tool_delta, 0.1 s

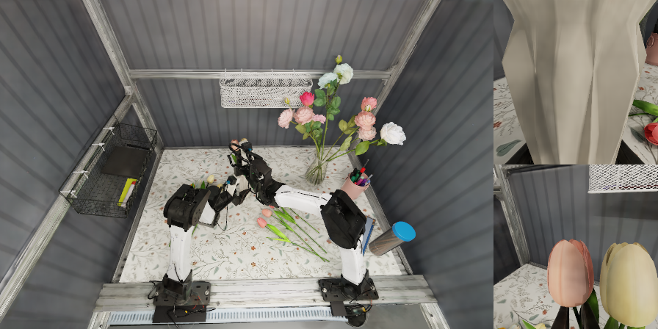R -37 617 571, -45 2 89, 89 6 45, 9. L -13 807 534, 75 10 65, 66 -2 -75, 61. Camera 887, 0 77 64, 100 0 0

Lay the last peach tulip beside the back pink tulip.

R508498498500500500491 L500500500500500500494
